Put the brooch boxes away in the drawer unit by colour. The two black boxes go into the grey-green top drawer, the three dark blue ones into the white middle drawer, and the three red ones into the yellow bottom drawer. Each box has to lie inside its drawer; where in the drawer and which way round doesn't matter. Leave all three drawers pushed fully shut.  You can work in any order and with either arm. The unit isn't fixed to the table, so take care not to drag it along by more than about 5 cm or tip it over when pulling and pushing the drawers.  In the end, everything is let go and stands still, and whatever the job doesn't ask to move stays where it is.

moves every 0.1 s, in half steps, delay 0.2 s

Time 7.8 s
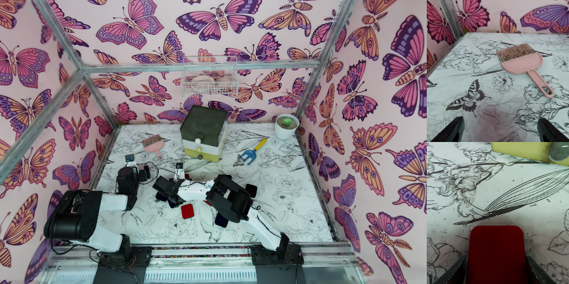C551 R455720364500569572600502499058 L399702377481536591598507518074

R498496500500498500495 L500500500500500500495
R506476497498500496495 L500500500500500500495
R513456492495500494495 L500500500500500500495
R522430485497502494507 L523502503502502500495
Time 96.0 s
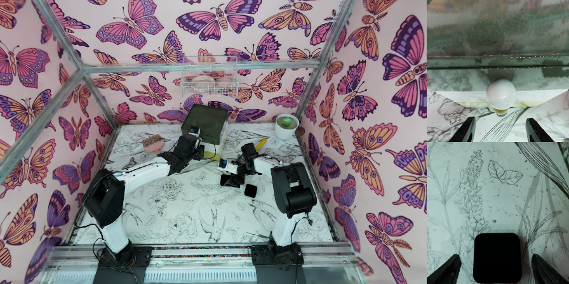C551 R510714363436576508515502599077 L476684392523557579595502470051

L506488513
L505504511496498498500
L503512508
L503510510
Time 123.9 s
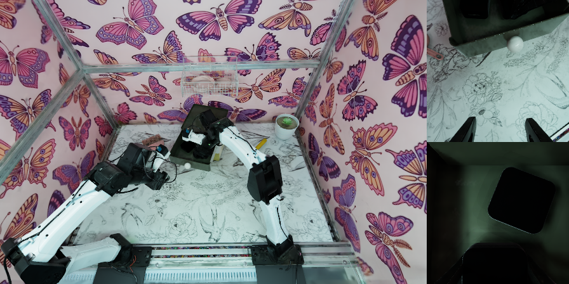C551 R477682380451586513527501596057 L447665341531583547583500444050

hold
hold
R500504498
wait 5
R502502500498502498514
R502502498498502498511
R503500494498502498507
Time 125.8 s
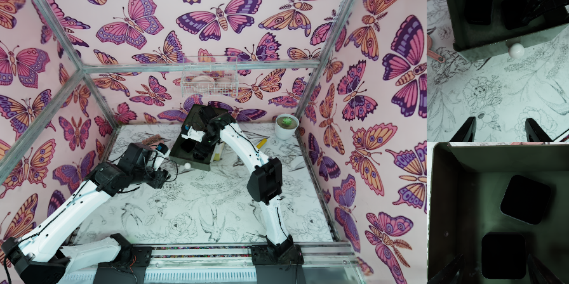C551 R477670376450586512527502596068 L450664344532579552586500448050

R547442491506524503500 L559538558519460488500
R542452497508522503500 L541526546517466490500
R552468498510526503500 L541528544515470490500
R563488503508530503500 L541534546513474492500
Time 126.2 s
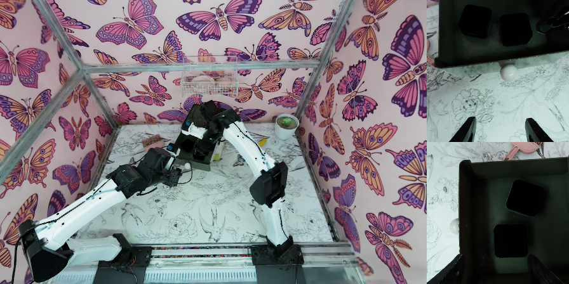C551 R480663372450585514533504594068 L459670349527576559591499459050

R557502506506528501500 L537534538509480495500
R559496505508530503500 L526542537506484499500
R560496499511532505500 L514536539504490502500
R554502494508530503500 L510530535504492502500
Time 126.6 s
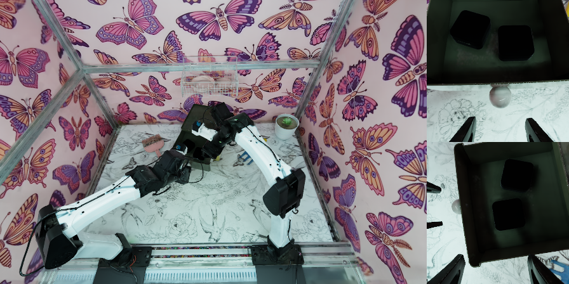C551 R491661369451585521545504589068 L466676355523573565595498469050

R557498485510532503500 L508524533504496502500
R554496482510534503500 L504512538506496501500
R557504473508536501500 L505506540508496501500
R557500467508538501500 L512502553510498501500
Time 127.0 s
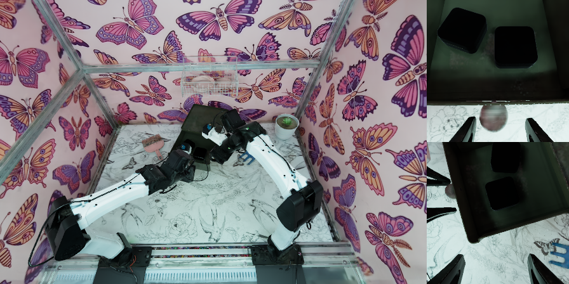C551 R499663363453584527555504583068 L468680359522572566595498470050

R554500462508538501500 L517494564512500499500
R548504462508536501500 L520486570514500498500
R544504465508536501500 L523482582518500496500
R538504465506534501500 L528482589519502494500
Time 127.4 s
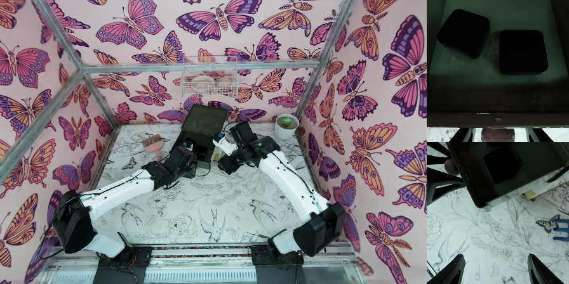C551 R508664353458584534567504574068 L469682366520571567596500472050

R530502476506528499500 L527482577517502494500
R524502481506524499500 L527482581517502494500
R520504480506520499500 L530480585517502494500
R516508484504516500500 L529482577517502494500
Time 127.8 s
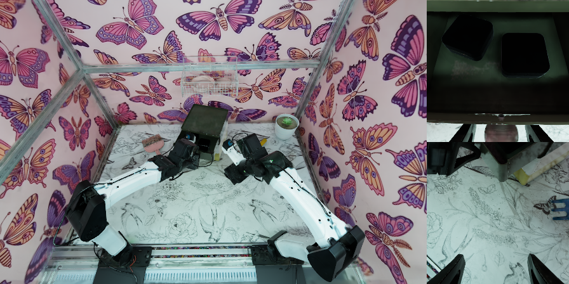C551 R514664345462583541576504564068 L472682377520567571596500472050

R512502497504514500500 L527482581517502494500
R507500509504510498500 L528482583518502496500
R503504512504508496500 L524484568516502496500
R501504512504506496500 L521486562514502496500
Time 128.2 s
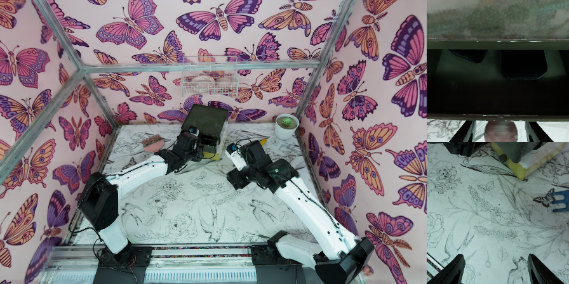C551 R516664341463582544580505560068 L475682390521563575596500472050

R501504512504504496500 L518490554510502497500
R501504512504504496500 L518490554508502497500
R501504510 L516492553508500497500
R499502510 L510494533506500497500
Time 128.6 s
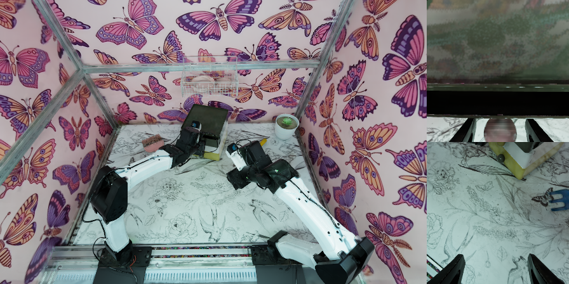C551 R517664341464582544581504559068 L478681397522560577596500472050

R497502508 L506494521
R497502506 L504494516
R496500502 L504494516
L504494516
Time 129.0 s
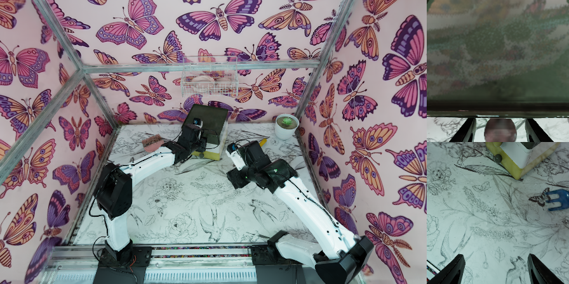C551 R517665342466582546582502558068 L479681401522559577596500472050

L504494516
L501488494508500497500
L501484472509502495500
L494498444515500492500
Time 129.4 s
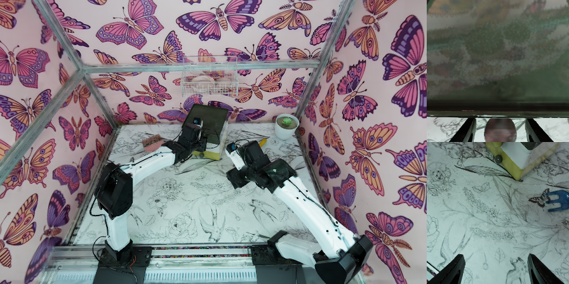C551 R517665343466582546582502558068 L479681401522559577596500472050

L485504421517500492500
L487490435517500494500
L493490440521500492500
L490498447523498489500
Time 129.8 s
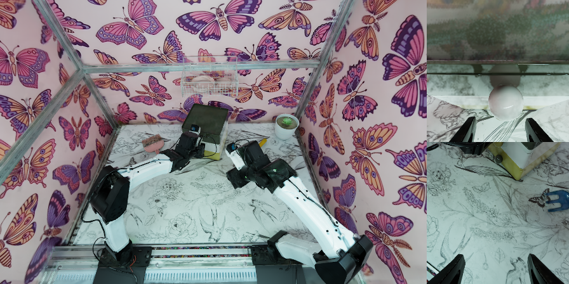C551 R517665343466582546582502558068 L476686394523557579596500472050

L483514444517496494500
L486514447515498494500
L491502457517498492500
L487498457515496492500
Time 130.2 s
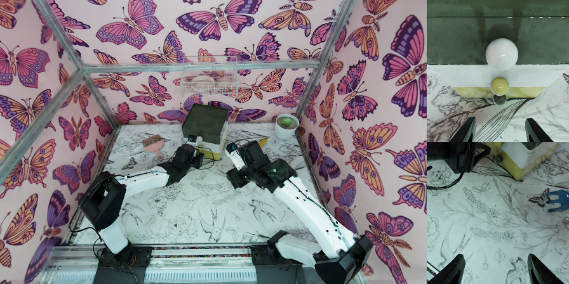C551 R517665343466582546581502558068 L475691387525551582596500471050

L490490467513496492500
L493490473509498495500
L491492475508498497500
L491498471
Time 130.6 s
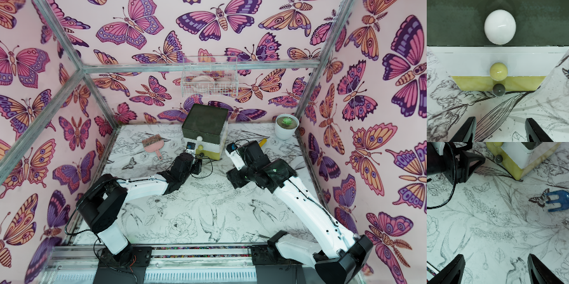C551 R517665343466582546581502558068 L474694382526546585596499471050

L490504469
L490504469500500502500
L489504471
L489504471
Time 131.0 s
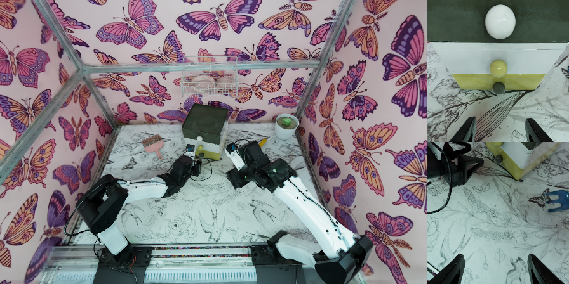C551 R517665343466582546581502558068 L473695381526545586596499471050

L491502473
L493500475
L494496479
L492496481
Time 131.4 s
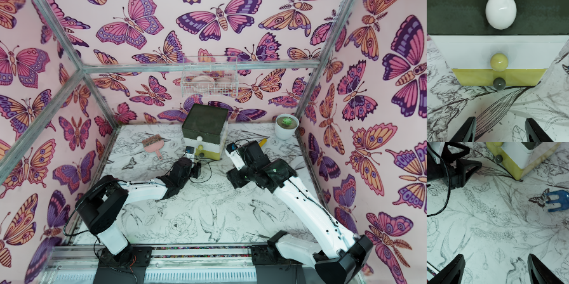C551 R517665343466582546581502558068 L473696379526545585596500471050

L492496479
L492498479
L494496483
L495500491
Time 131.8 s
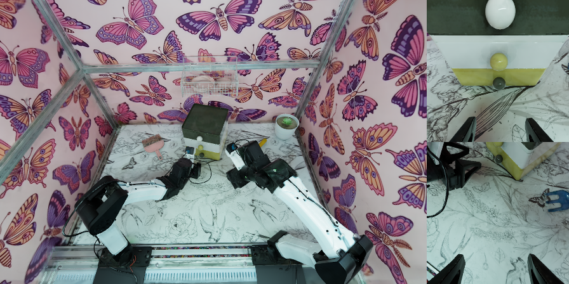C551 R517665343466582546581502558068 L473696378526545586596500471050

L496504496
L496508496
L498506498
L498506498
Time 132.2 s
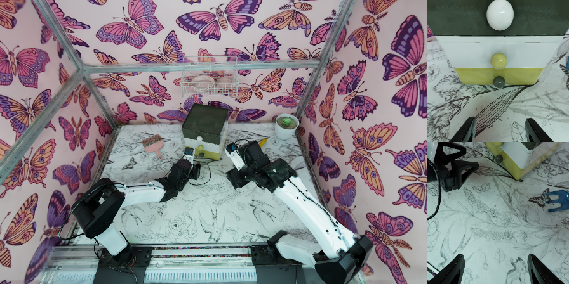C551 R517665343466582546582502558068 L472695377526544586596500471050

L500504498
hold
hold
hold
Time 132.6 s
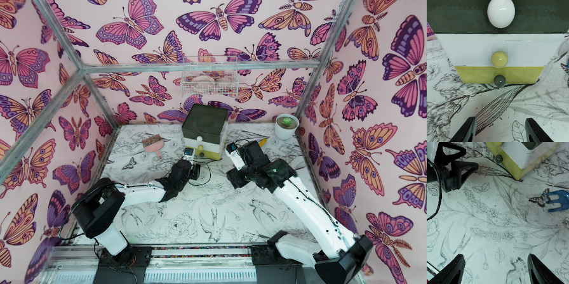C551 R517665343466582546582502558068 L472695377525545586596500472050

hold
hold
hold
hold
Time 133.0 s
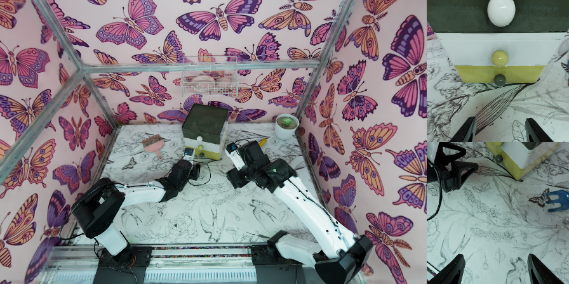C551 R517665343466582546582502558068 L472696377525545586596500472050

hold
hold
hold
hold
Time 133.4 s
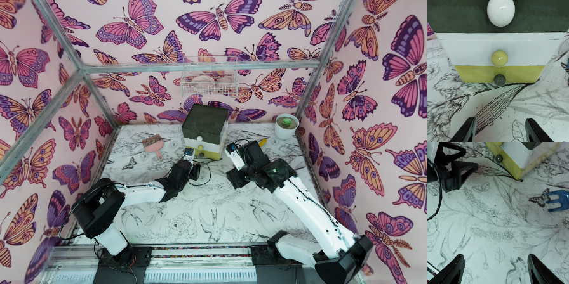C551 R517665343466582546582502558068 L472696377525545586596500472050

hold
hold
hold
hold
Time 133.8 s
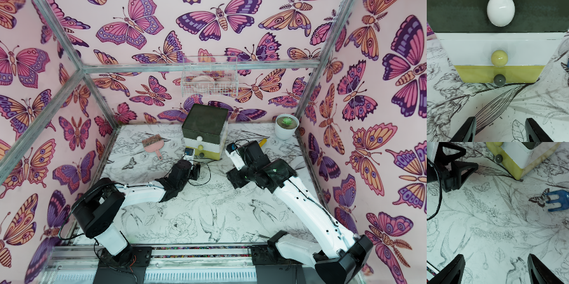C551 R517665343466582546582502558068 L472696377525545586596500472050

done
